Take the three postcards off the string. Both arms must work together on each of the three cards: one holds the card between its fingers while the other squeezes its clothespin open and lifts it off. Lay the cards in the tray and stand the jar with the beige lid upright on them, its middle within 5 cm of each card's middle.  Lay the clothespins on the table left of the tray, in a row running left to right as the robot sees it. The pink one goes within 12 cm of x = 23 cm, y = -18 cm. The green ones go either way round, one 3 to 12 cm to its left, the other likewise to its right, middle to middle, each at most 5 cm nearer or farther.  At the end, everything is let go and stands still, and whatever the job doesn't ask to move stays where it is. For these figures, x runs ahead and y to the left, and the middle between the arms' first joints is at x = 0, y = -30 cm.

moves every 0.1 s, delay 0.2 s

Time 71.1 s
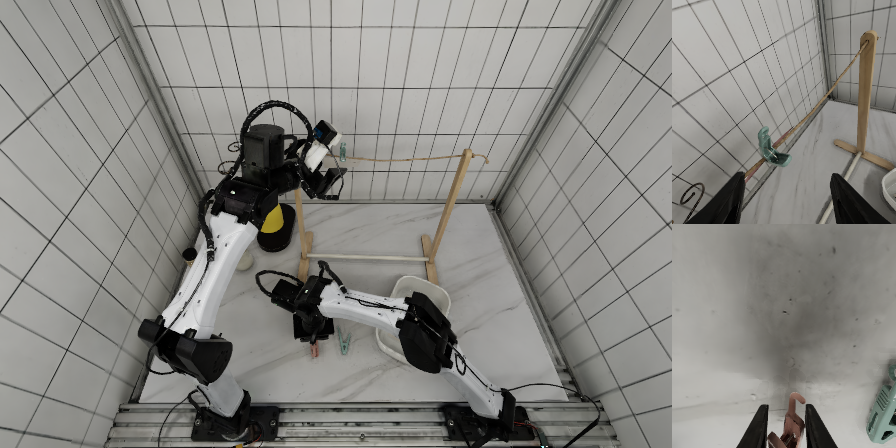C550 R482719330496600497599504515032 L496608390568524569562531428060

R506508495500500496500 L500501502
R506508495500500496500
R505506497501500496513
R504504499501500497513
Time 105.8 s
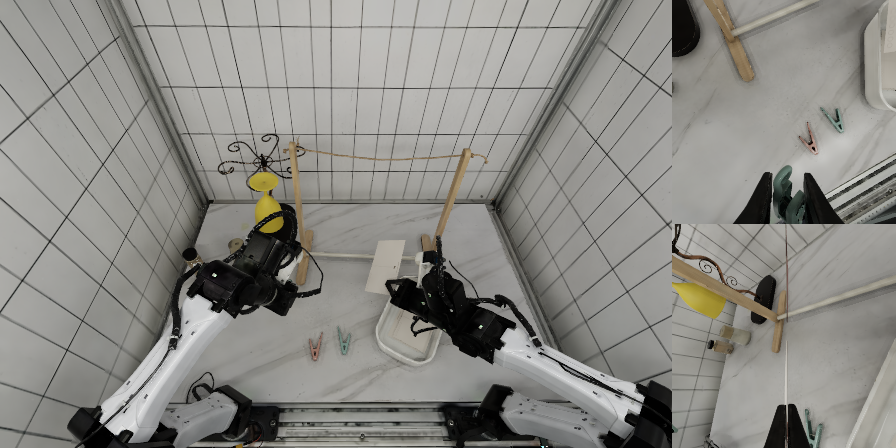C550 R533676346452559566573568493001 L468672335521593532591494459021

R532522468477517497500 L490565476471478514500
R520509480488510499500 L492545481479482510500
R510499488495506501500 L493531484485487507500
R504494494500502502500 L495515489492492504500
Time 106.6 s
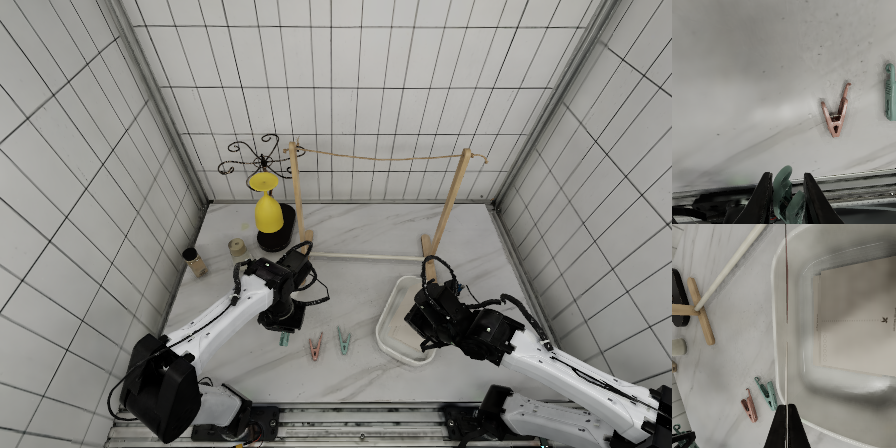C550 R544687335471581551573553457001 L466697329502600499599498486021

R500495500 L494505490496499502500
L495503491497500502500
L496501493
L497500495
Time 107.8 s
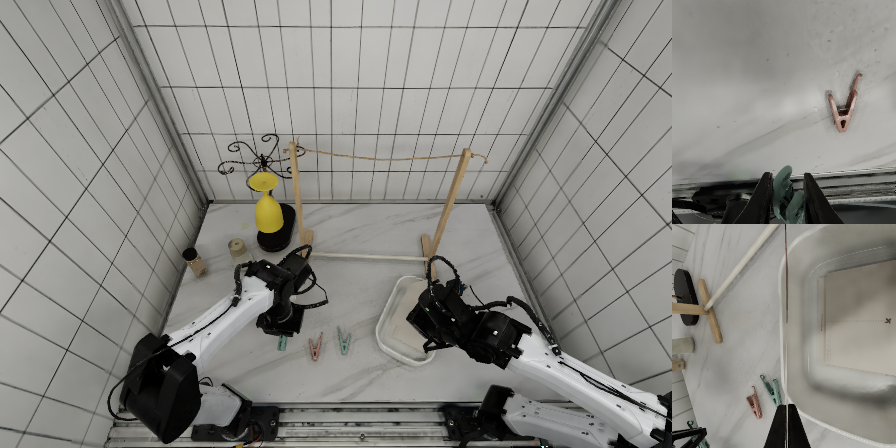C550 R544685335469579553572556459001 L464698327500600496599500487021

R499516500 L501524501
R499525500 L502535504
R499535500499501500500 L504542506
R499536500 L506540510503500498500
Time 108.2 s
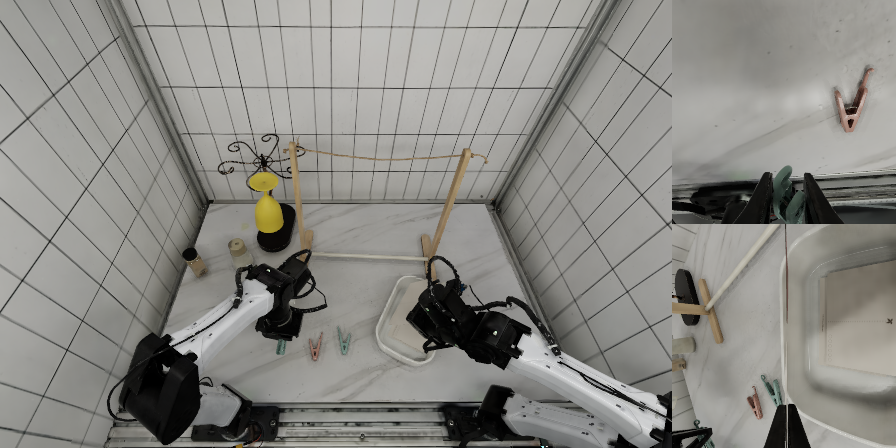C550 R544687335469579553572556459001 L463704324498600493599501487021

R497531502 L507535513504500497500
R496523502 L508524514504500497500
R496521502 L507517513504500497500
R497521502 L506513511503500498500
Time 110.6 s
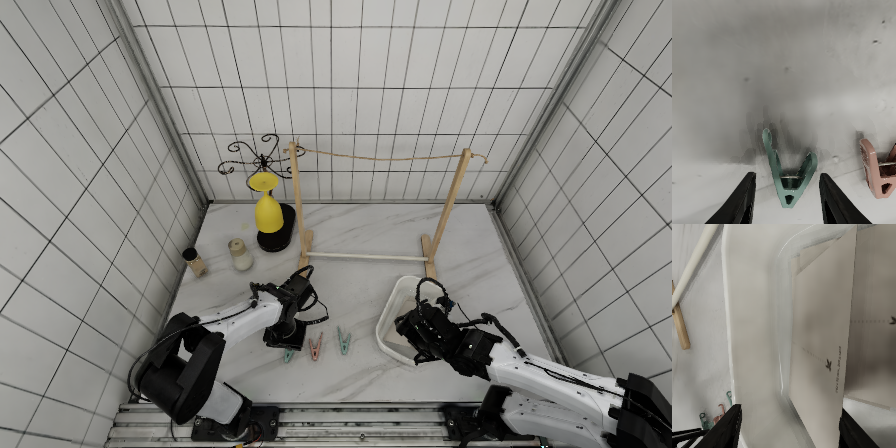C550 R544706335470579553572556458061 L465721326500600496599499487044

hold
hold
hold
hold
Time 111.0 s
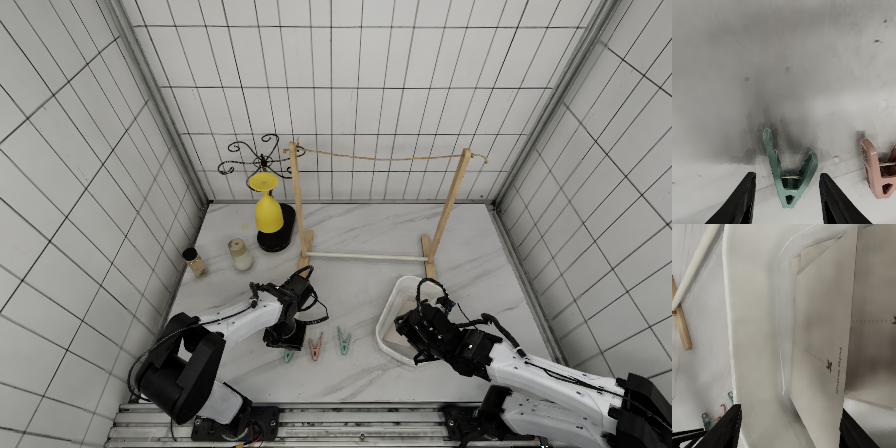C550 R544706335469579553571556458061 L465721326500600496599499487044

hold
R507498504 L500490500
R514497509 L500480500
R520497512 L500462500
R521497513 L501445504
R519498510499495499500 L490441516508500499505
R518498509498494499500 L476447524511500499505
R515487499498494499500 L455461538516500499512
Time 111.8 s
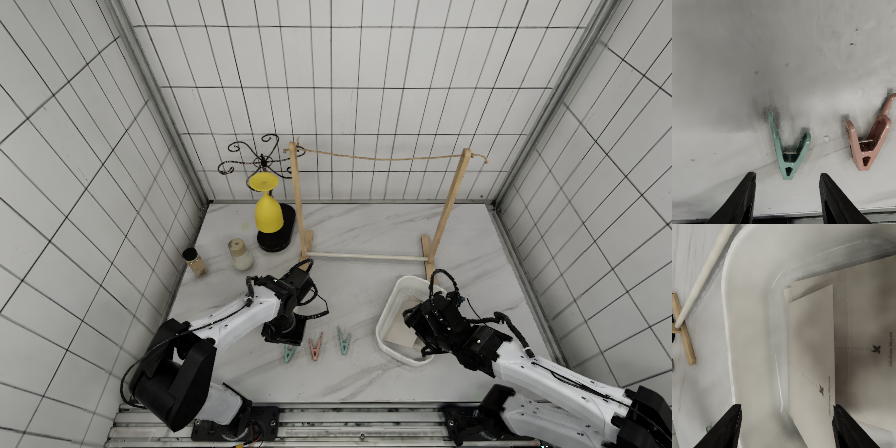C550 R551705341471578556568557455061 L465709329501600498599498487046

R512477489498493499500 L444469551522502500510
R515463489503489495500 L440473563528504500515
R522455494507486492500 L443471573533507499510
R538458506512479483500 L445469580536508499514
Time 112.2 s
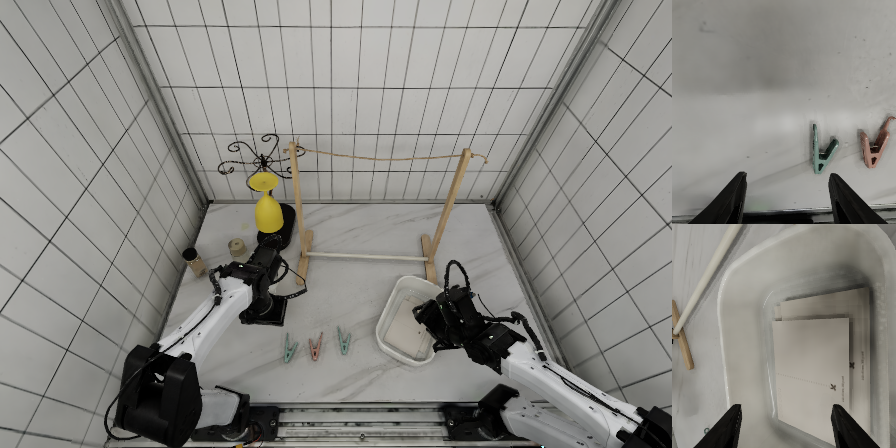C550 R556702341471578555569557456061 L450701338502600510600498494060

R548462514516472476500 L446466585538509499509
R551464520519465471500 L449466588538509499514
R547461522522458469500 L451467589538509499510
R541457525524453468500 L466475579532508500507
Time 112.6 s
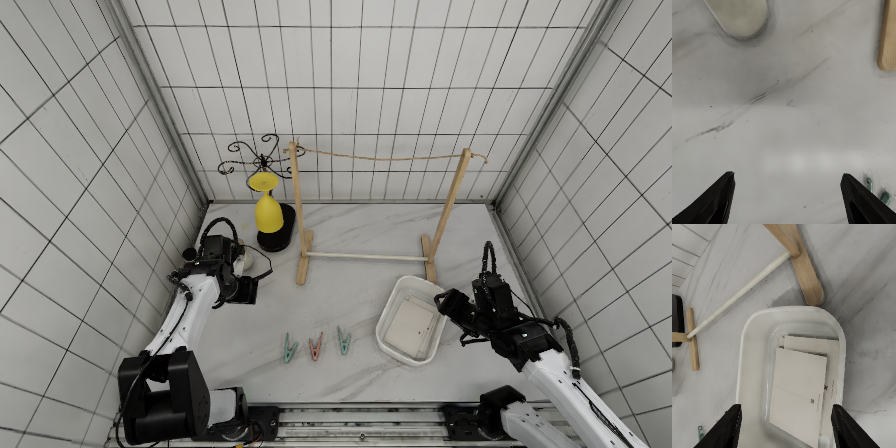C550 R571689345476574563580551470061 L429697355502594535600499496077

R538456527526451468500 L480482569527508501500
R531458525525453471500 L495486553520507501500
R525459522524456474500 L500486541516505501500
R512465516521463480500 L502482530513504501500
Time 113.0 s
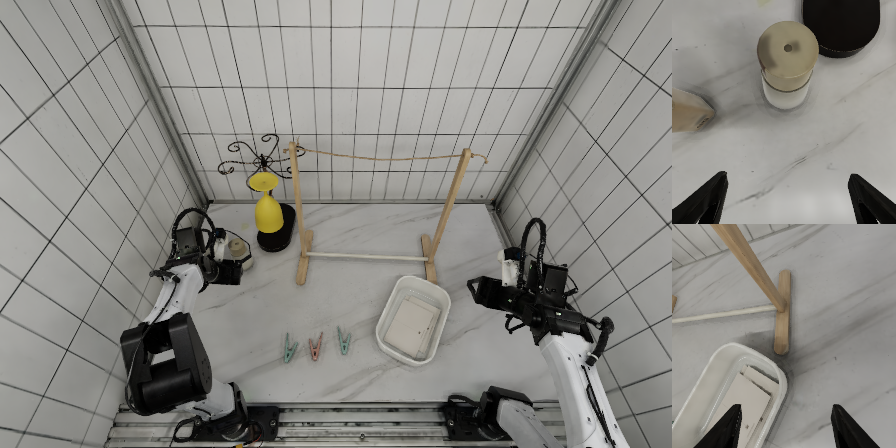C550 R594678356478568569597523508061 L416699374506584554600499492086

R504471511517471486500 L501479524512503502500
R495481504512479492500 L501480520510503501500
R492486501507486497500 L502481518509502501500
R492488500505491500500 L502482517509502501500
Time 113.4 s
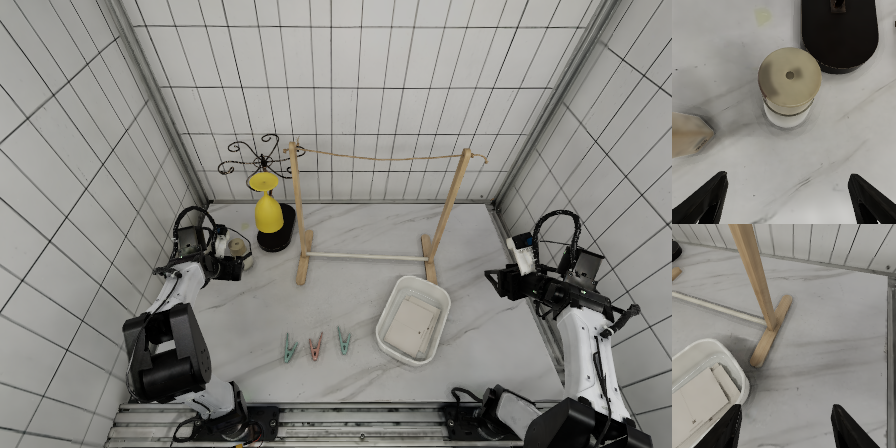C550 R600673360472563572594504534061 L416699377506582557600499491086

R493488500504494501500 L502482516508502501500
R494489501503495502500 L502484514507502501500
R495489501503495502500 L502488510505502500500
R496491501502496502500 L502494505
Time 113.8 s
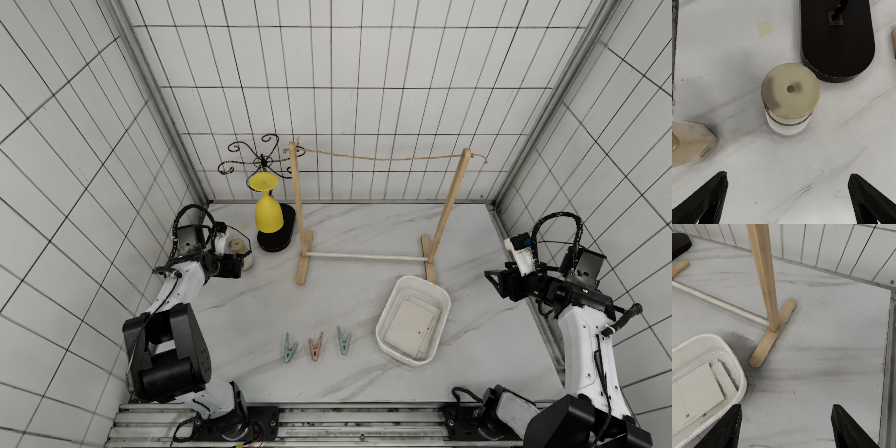C550 R600672360469562572592500540061 L416696380506579560600500490086

R497495500501498502500
R498499499
hold
hold
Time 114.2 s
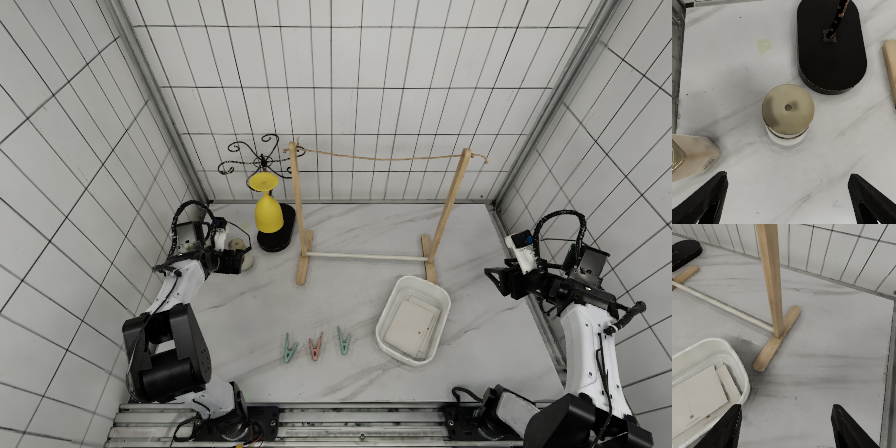C550 R598669360465559572590500543061 L416694382507577563599501489086

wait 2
L500503501
L501506503
L502513510
L502520516
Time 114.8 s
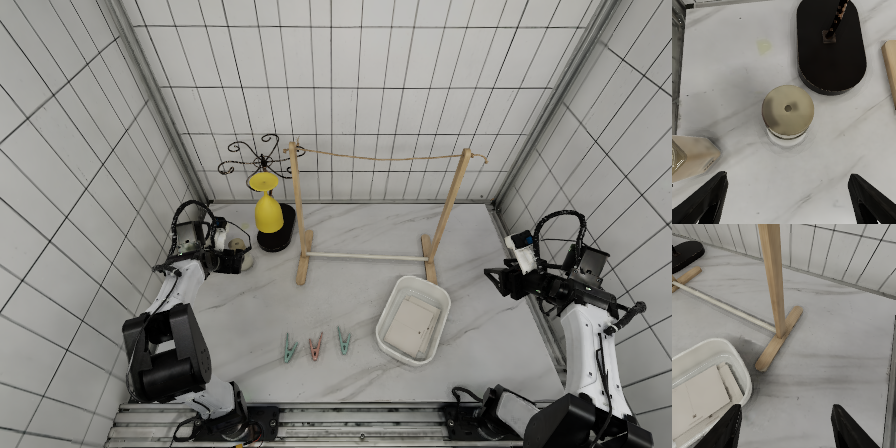C550 R598669360465559572590501544061 L416694382507577563599501489086

L502526523
L501527526501497501500
L499519523502496501500
L497514521503495501500
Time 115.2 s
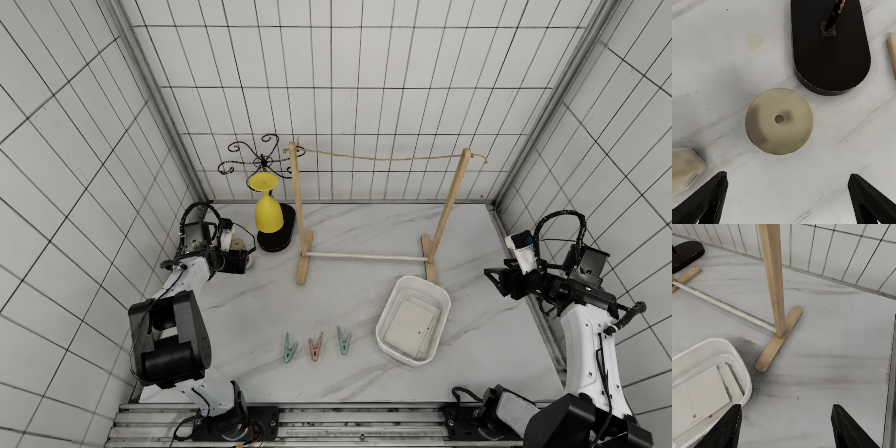C550 R598669360465559572590501544061 L418703387509579561599500486086

L495510518503494501500
L495510517503494501500
L496511514501495501500
L495509510501495501500
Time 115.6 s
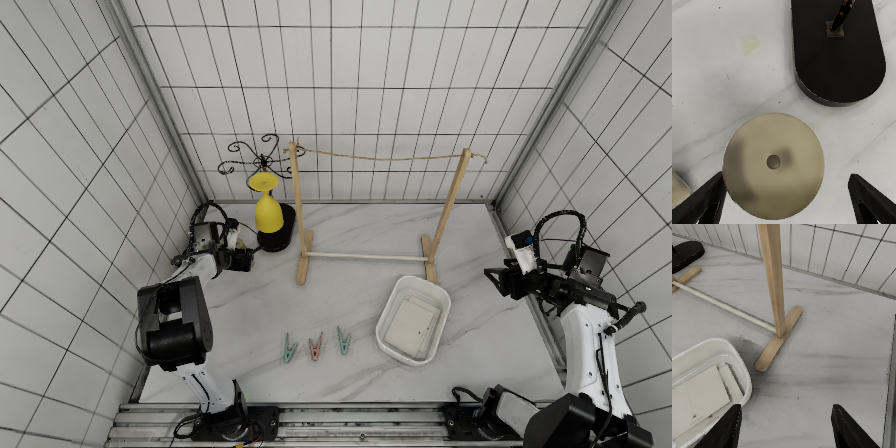C550 R598669360465559572590501544061 L419707392508578563599501487086

L495507509501495500500
L495507507501495500500
L496508507500495500500
L497509507500496500500
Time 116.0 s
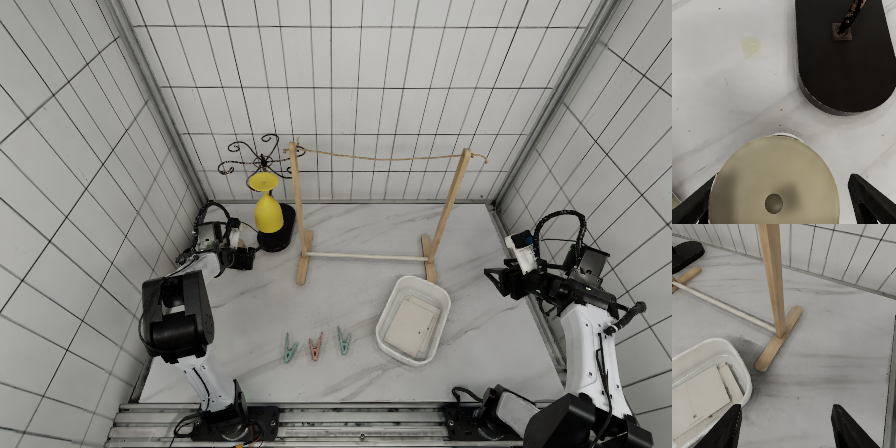C550 R598669360465559572590501543061 L419710395507577563599501488086

L497507505500496500500
L496506504500496500500
L496505503500496500500
L496505503500496500494
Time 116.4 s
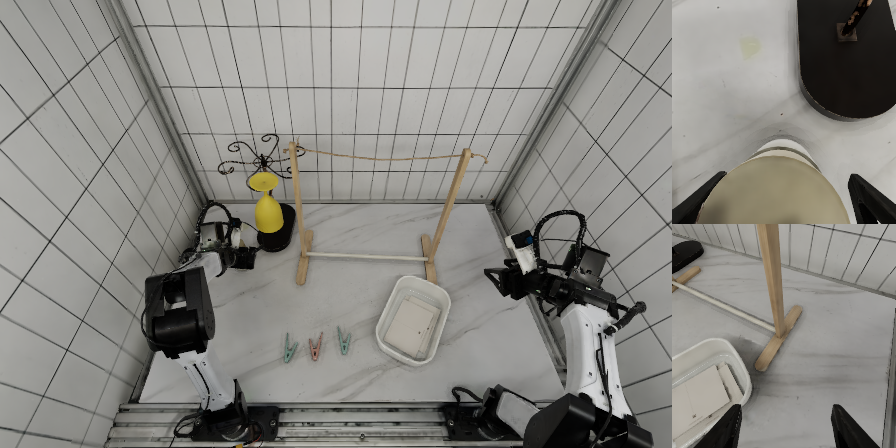C550 R598669360465560572590501543061 L419711396506577564599501489086

L497504502499496500494
L497503501499496500488
L497503501499497500488
L496504499499497500488
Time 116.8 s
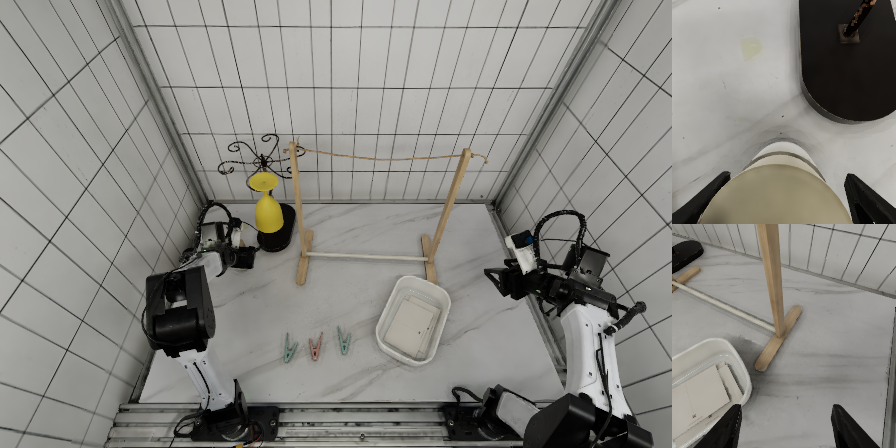C550 R598669360465560572590501543061 L419712397506577564599501489079

L497504499499497500488
L497503499499498500488
L499503499499499500488
L500503499499500500488
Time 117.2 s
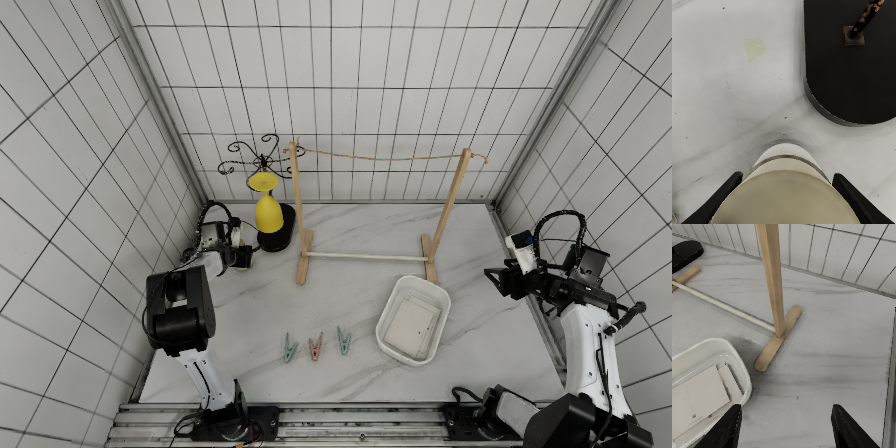C550 R598669360465560572590501543061 L418712397504577564600502492059

L500502499499500500494
L500502499499500500494
L500503498499500500494
L500502498499500500504
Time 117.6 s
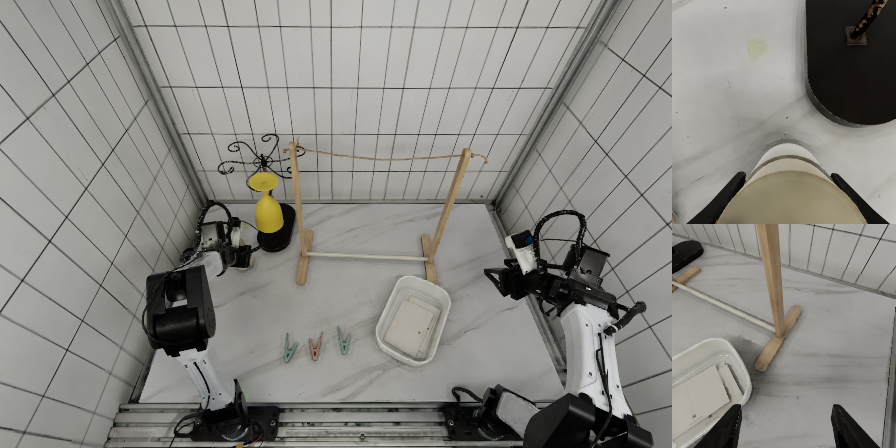C550 R598669360465560572590501543061 L418712398504577564600502492058

L500502498
L500502498
L500502498
L500502498
L500502498
L500502498
L500502498
L500502498
L500502498
L500502499
L500502499
L500499497
L500496496
L500488492
L501480487499501500500
L508469468499504500500
L515458453501508500500
L523449444504511500500
L529441448508514500500
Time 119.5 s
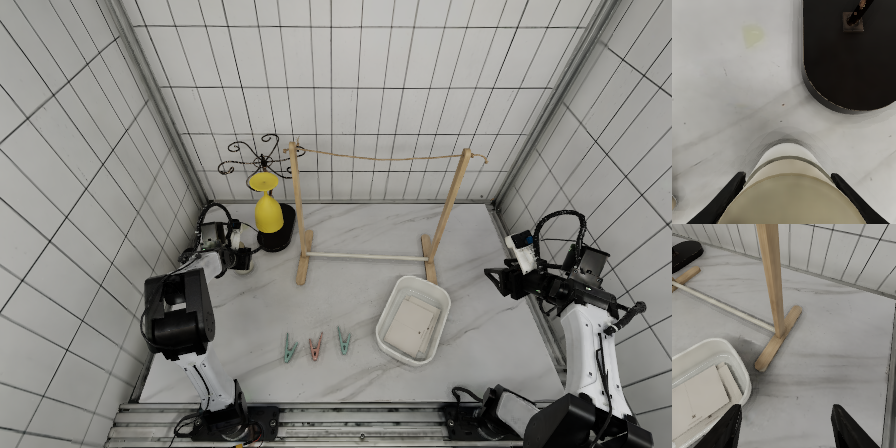C550 R598669360465559572590501543061 L420711389506582558600500491058

L540442458510516500500
L551449464509518500500
L566458470507519499500
L572463473506519498500
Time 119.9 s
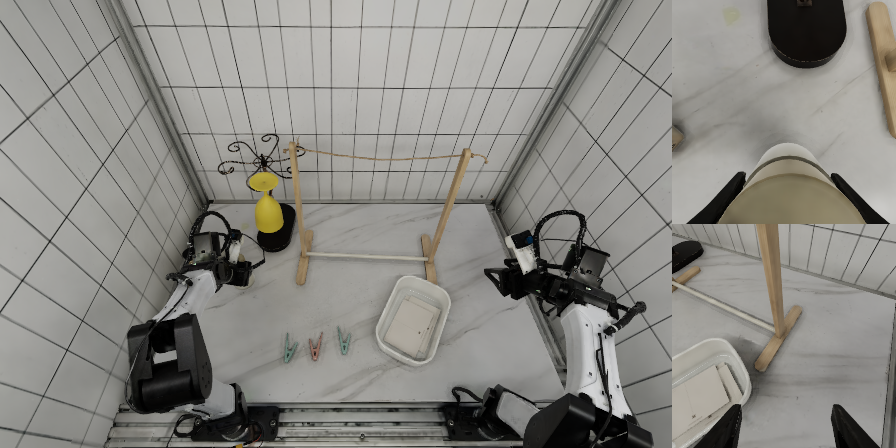C550 R598669360465559572590501543061 L428699373510581558598500482058

L576465477506518498500
L575466481507515498500
L575465485507513498500
L575462489508512497500
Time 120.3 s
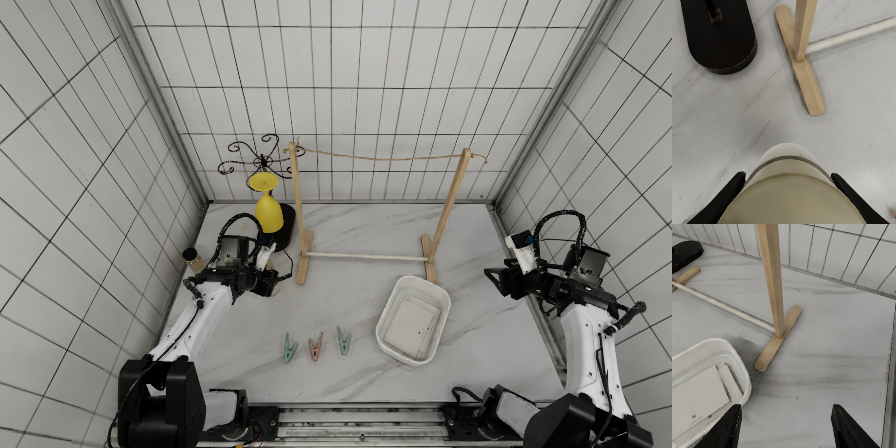C550 R598669360465559572590501543061 L455692363525582552590500457059

L575455494510510496500
L576453498511510495500
L578456498510510494500
L578458496508510494500
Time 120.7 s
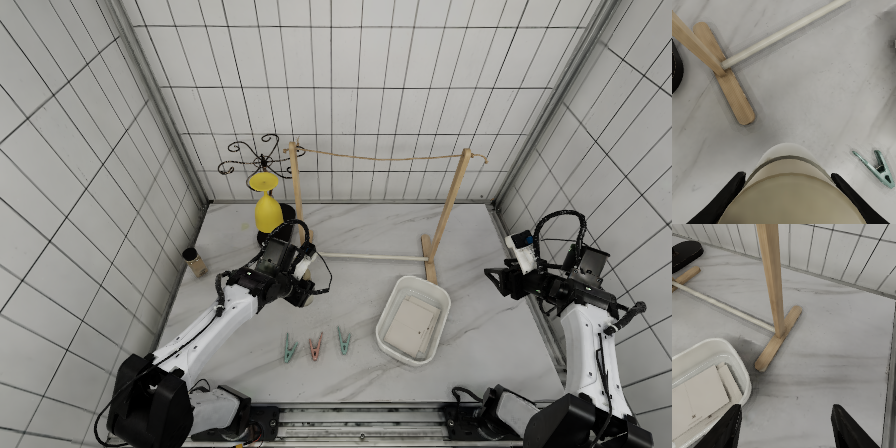C550 R598669360465559572590501543061 L481687356533583546581501441059

L579458495508510493500
L580456495508510493500
L578459495508510492500
L576464495507510492500
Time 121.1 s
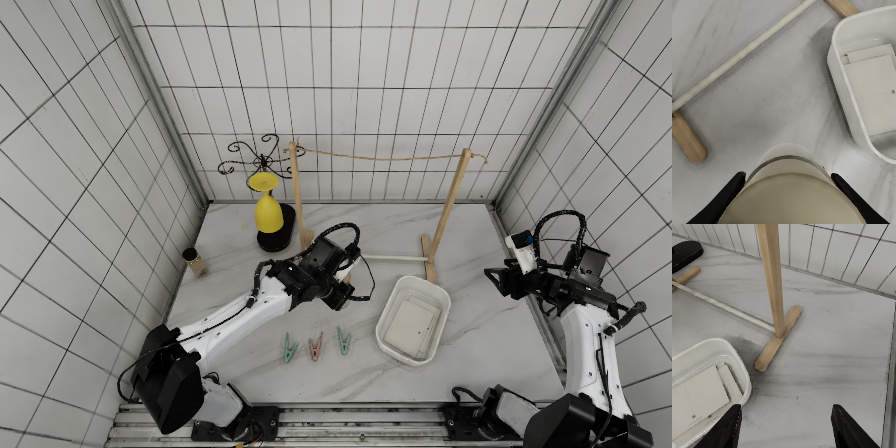C550 R598669360465559572590501543061 L504683352539583541571501430059

L570474495506509492500
L566481495506509492500
L562489495506509491500
L561493496506509490500
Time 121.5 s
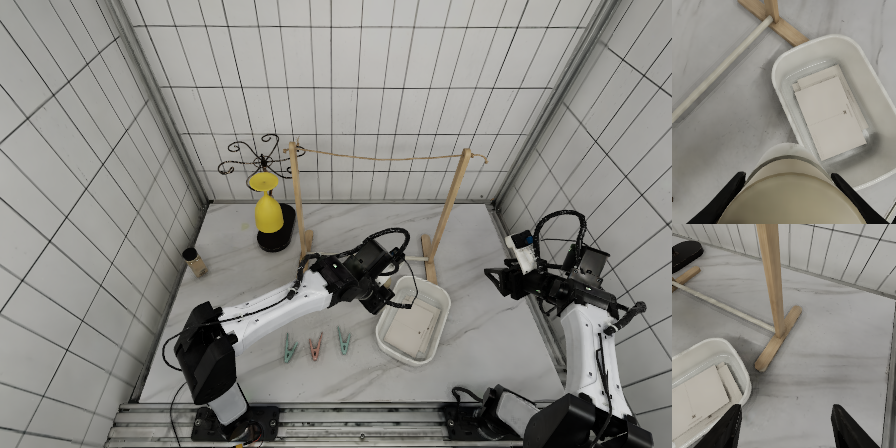C550 R598669360465559572590501543061 L529682348544583534560501420059

L559491500507508489500
L557486502507507487500
L548478504508506486500
L539471505508505486500
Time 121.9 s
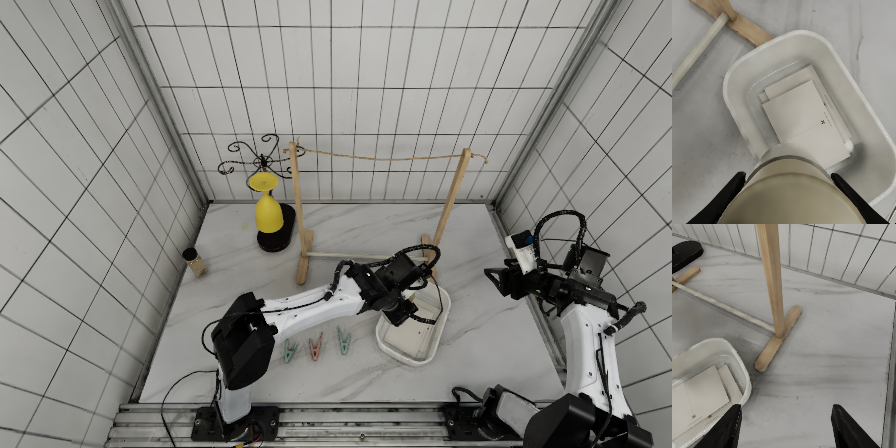C550 R598669360465559572590501543061 L543692345544585528552501415059

L530466507507503486500
L525464508507502486500
L521464508507502487500
L519466507507502487500
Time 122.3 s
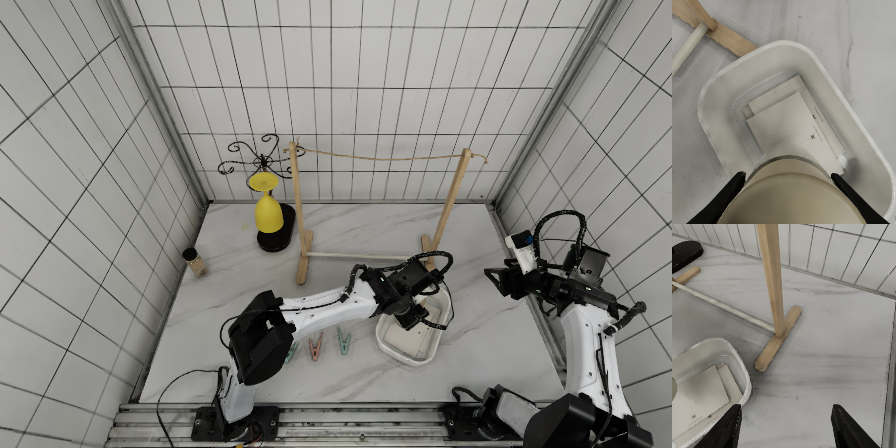C550 R598669360465559572590501543061 L548693344546584528551501414059

L519466507507502488500
L518466507507502488500
L517468506506502489500
L513473504505502491500
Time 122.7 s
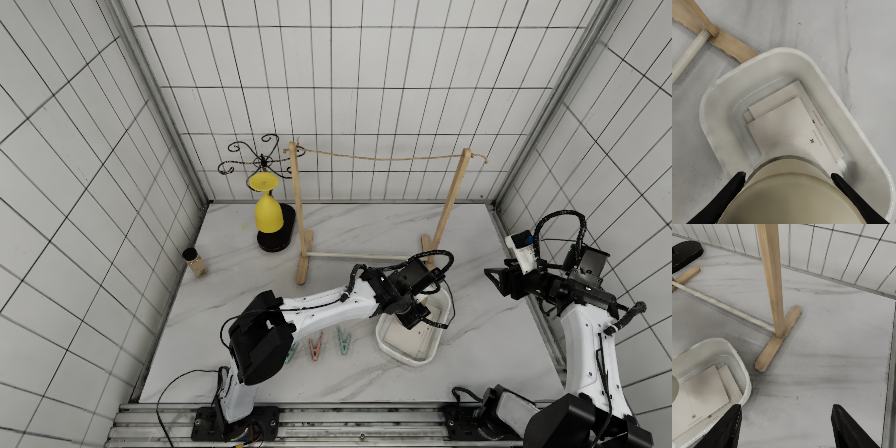C550 R598669360465559572590501543061 L549692345548583529551501414059

L508480501503501493500
L503485500502501496500
L500489499501500497500
L499491499
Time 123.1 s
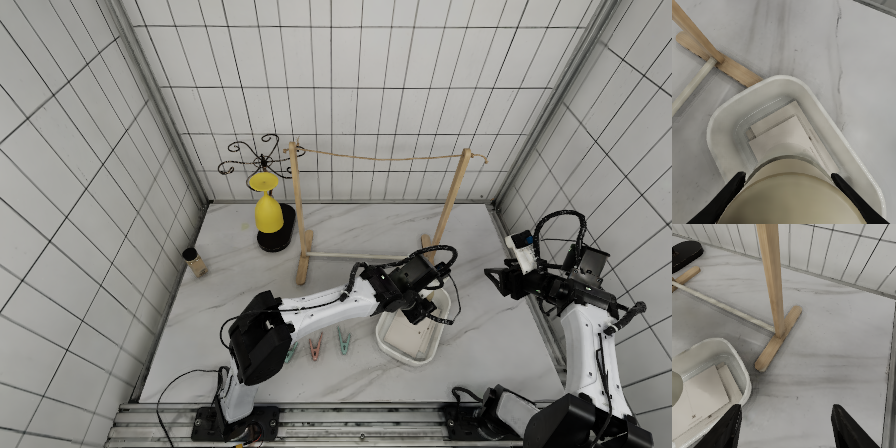C550 R598669360465559572590501543061 L553687347553578532550501413059

L499495499
hold
L499504500
L499505499
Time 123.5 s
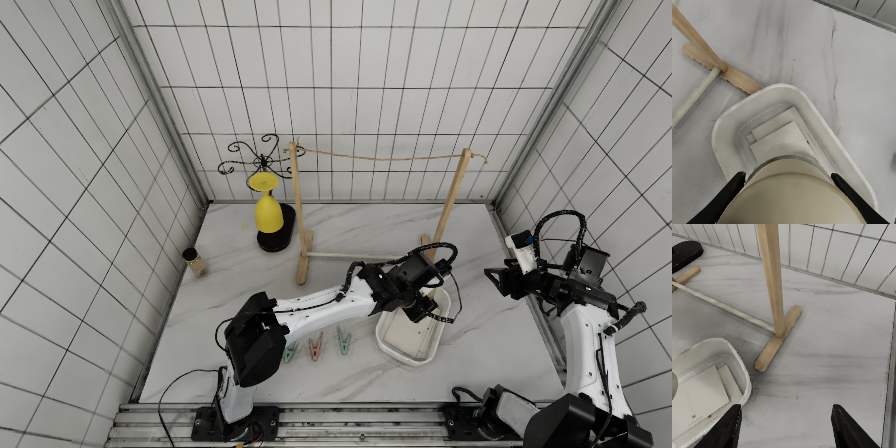C550 R598669360465559572590501543061 L553684346555577533549501413059

L499505500
L499505500
L499505500
L499505500
L499505500
L499505499
L499508499
L499512499
L499522499
L500530499
L501538499
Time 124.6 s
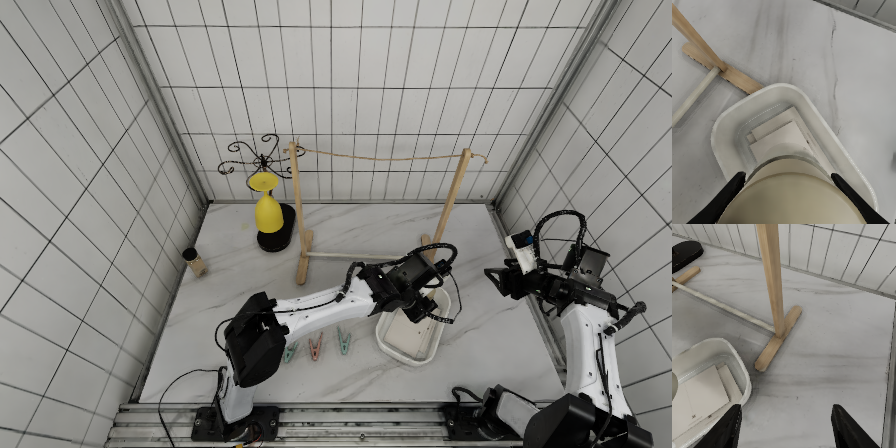C550 R598669360465559572590501543061 L553686346555577532549501413059

L503540500
L505532501
L506531502
L506529502
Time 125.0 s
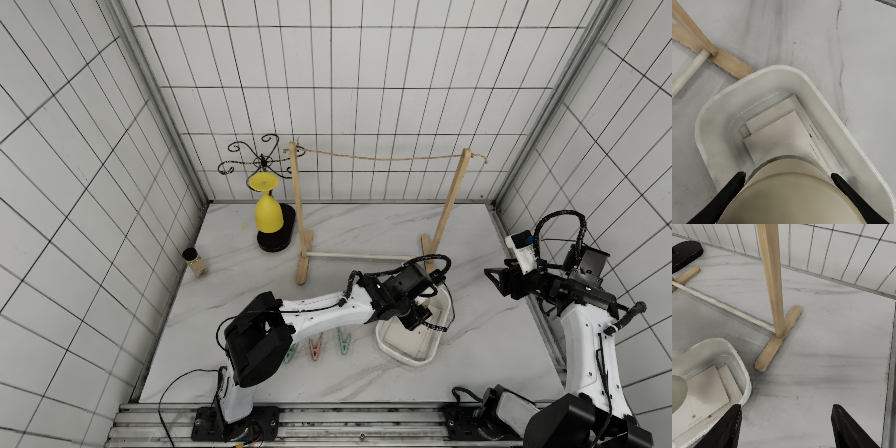C550 R598669360465559572590501543061 L552694345554578532549501413059

L504530502
L503530501
L502525501
L502522501
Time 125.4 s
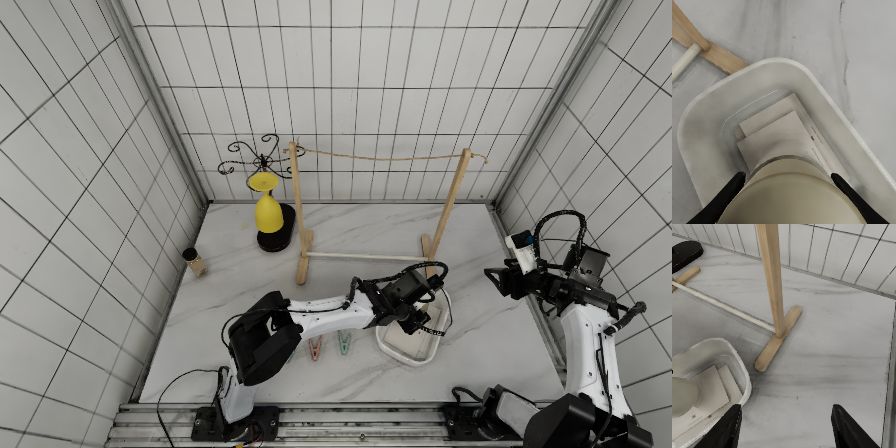C550 R598669360465559572590501543061 L552701345555577532549501413059

L502520501
L501522500
L500524500
L499523500
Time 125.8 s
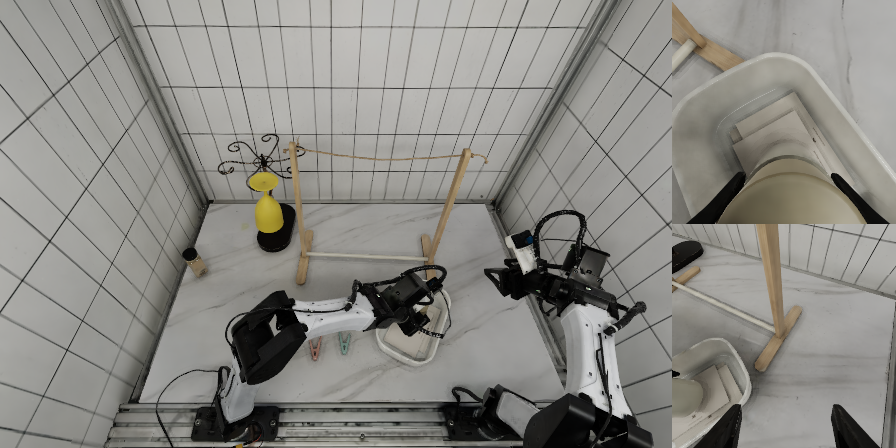C550 R598669360465559572590501543061 L553703346556576533549501413059

L499522500
L499521500
L499519500
L499518500
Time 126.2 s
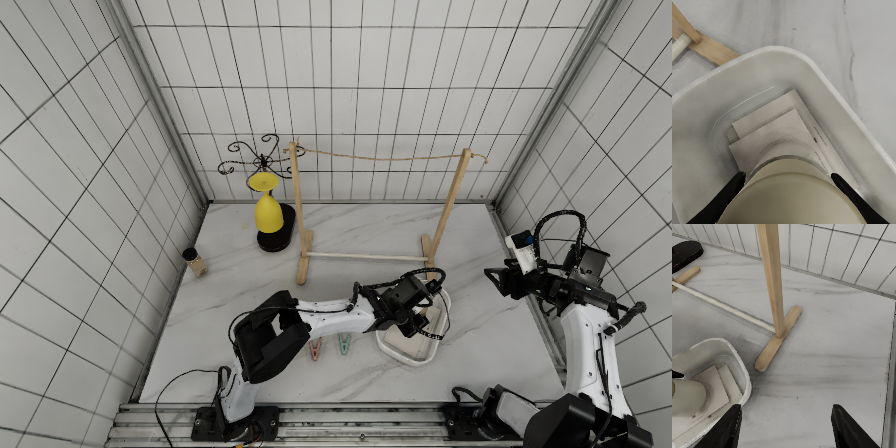C550 R598669360465559572590501543061 L553705346556576533549501413059

L499517500
L498516500
L498516500
L498516499499500503500
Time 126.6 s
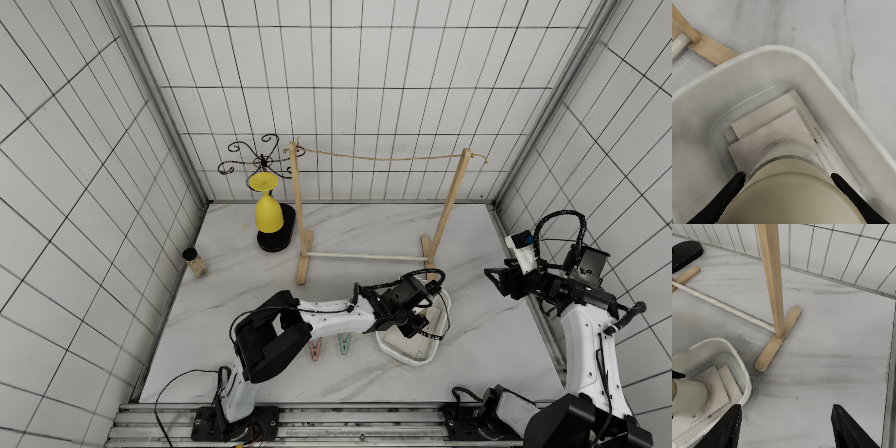C550 R598669360465559572590501543061 L553706346557576533549501413059

L498515499499500503500
L498510499
L499503500
L499503499
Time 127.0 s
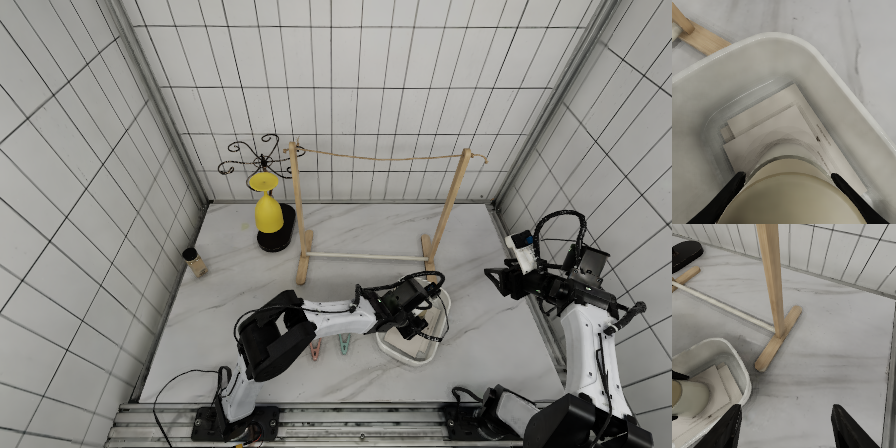C550 R598669360465559572590501543061 L553709346556577532549501413059

L499504499
L499503499
L499503499
L499503499
L498503499
L499503499
L499503499
L499503499
L499503499500500501514
L498503499
L498503499499500501520
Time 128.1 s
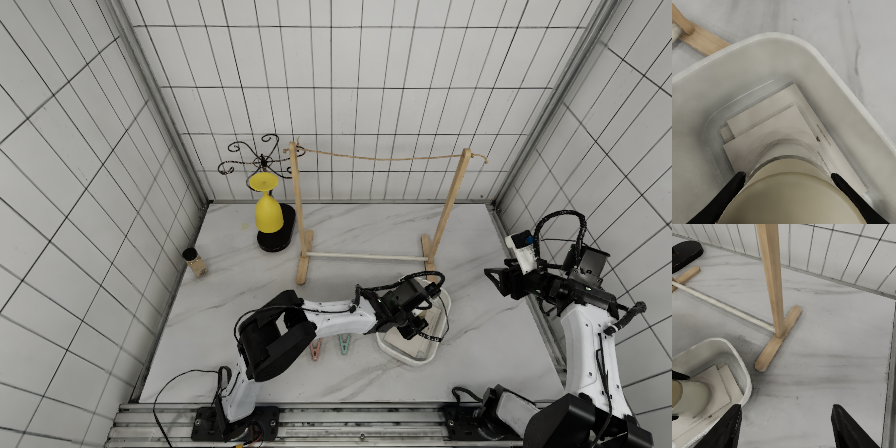C550 R598669360465559572590501543061 L554709346556576532549501413062

L497502499499500501511
L497502500499500501506
L497502500
L497502500
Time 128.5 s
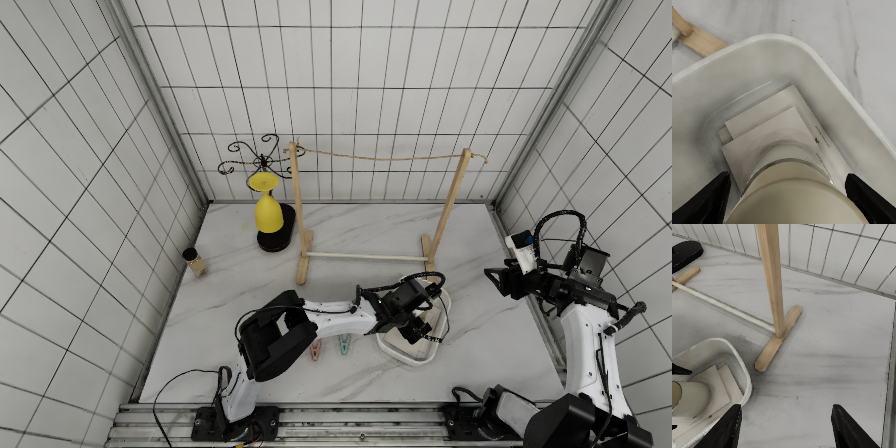C550 R598669360465559572590501543061 L554709346556576532549501413082

L497501500
L492495497
L488487495
L481474490
L477455488
L474440486502500496500
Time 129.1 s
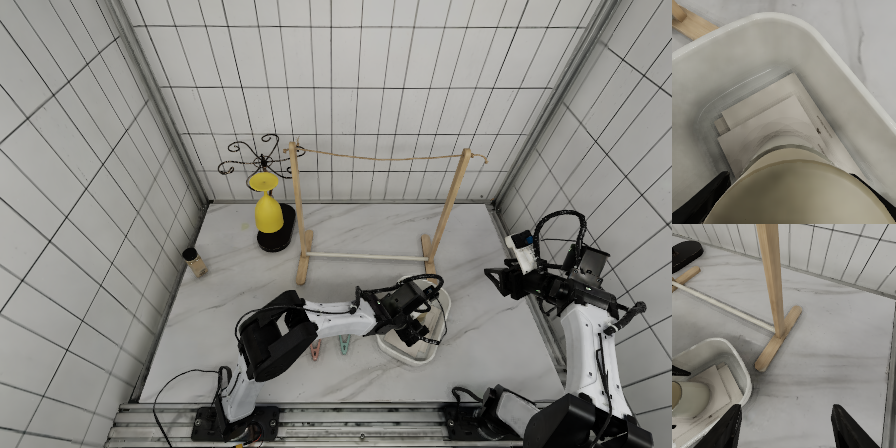C550 R598669360465559572590501543061 L550712343552580530549501413082

L472436485502500496500
L472447485
L473460486
L479474489
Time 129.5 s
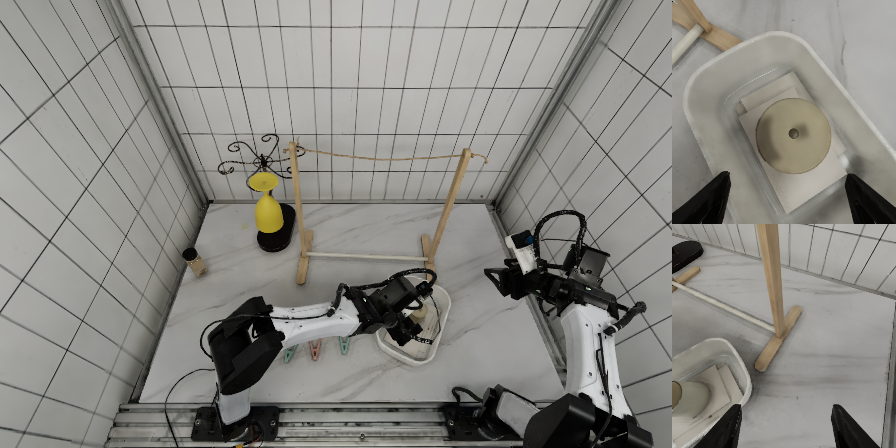C550 R598669360465559572590501543061 L543695340556576532549501413082

L483482491
L489487494
L493488496
L496488497
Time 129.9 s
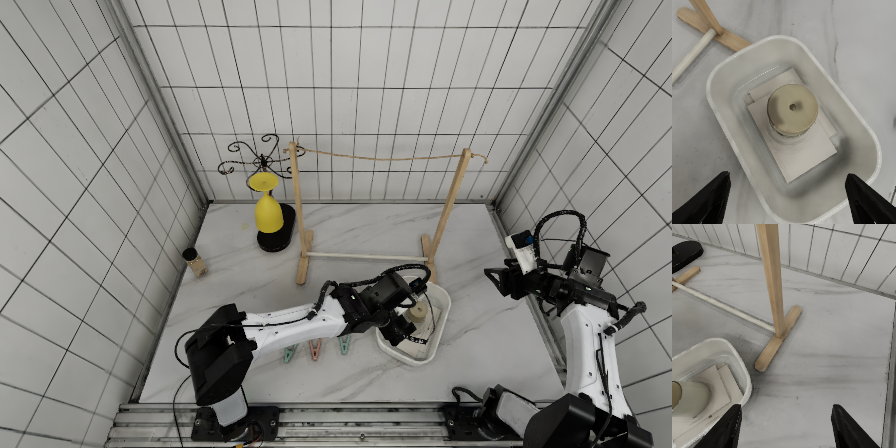C550 R598669360465559572590501543061 L538691337554578532549501413082

L497487498
L498487498
L498486498501499497500
L499487499501499497500
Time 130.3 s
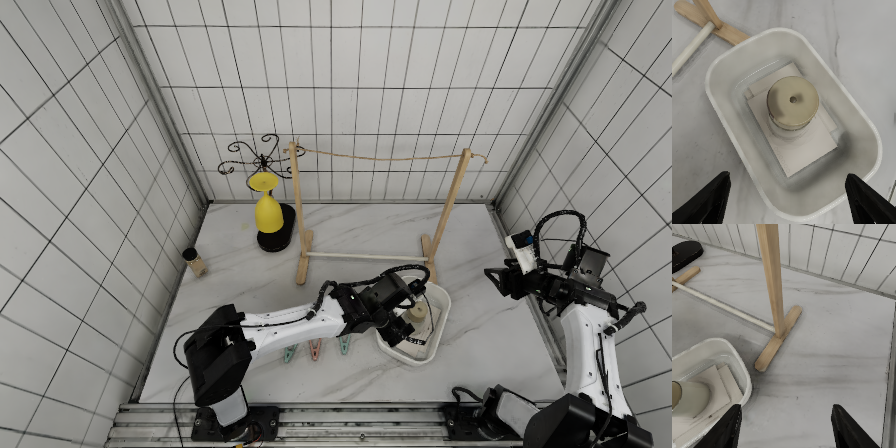C550 R598669360465559572590501543061 L537691337553579531549502413082

L500491499
L500497499
hold
hold
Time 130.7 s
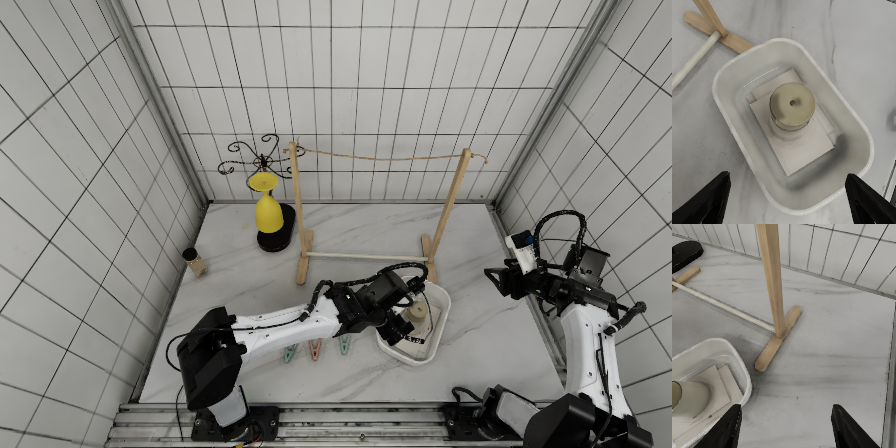C550 R598669360465559572590501543061 L537687337555577532549501413082

hold
hold
hold
hold
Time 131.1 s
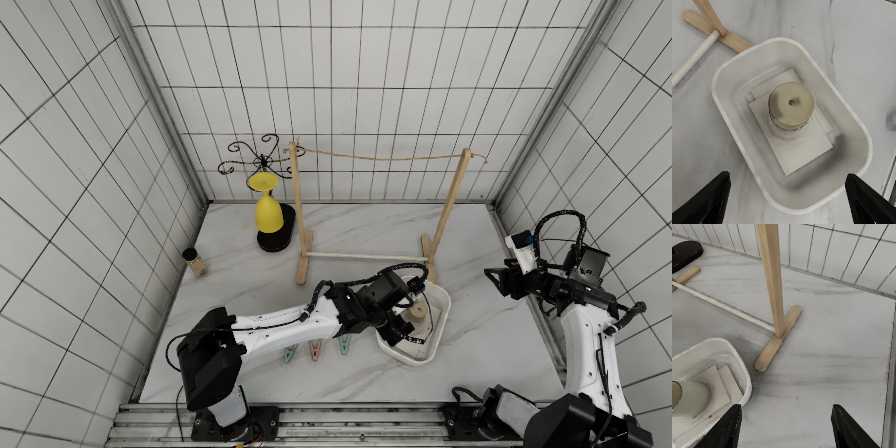C550 R598669360465559572590501543061 L537687336555577532549501413082

hold
hold
hold
hold
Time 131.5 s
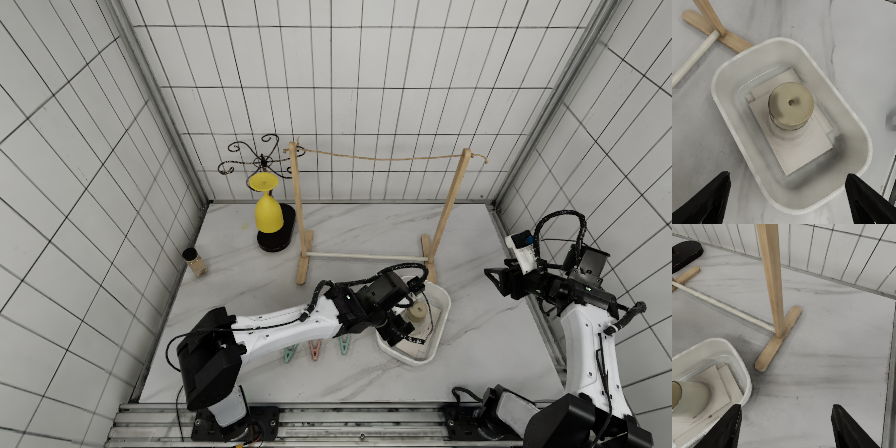C550 R598669360465559572590501543061 L537687336555577532550501413082

hold
hold
hold
hold
